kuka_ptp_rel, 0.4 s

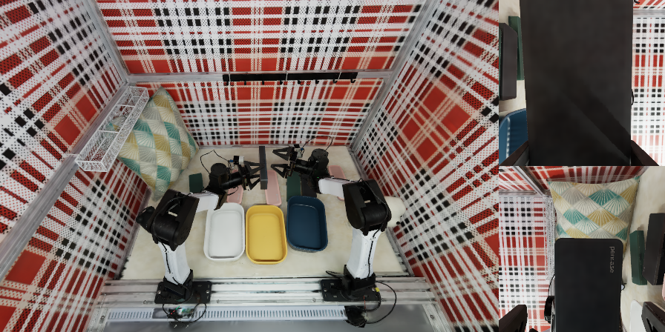R joints 13 116 67 48 -57 89, 467 -55 219, 35 94 0, 0 0 -100, 88. L joints -21 108 54 54 49 -90, 402 9 217, 34 -94 1, 0 1 100, 67. Camera -118 54 888, 64 0 -77, -1 -100 -1

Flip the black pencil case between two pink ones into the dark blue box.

R: PTP_REL {A1 0.00, A2 0.00, A3 0.00, A4 0.00, A5 0.00, A6 -0.08}
L: PTP_REL {A1 0.06, A2 0.03, A3 0.09, A4 -0.10, A5 0.05, A6 0.03}
L: GRIP(51.6)
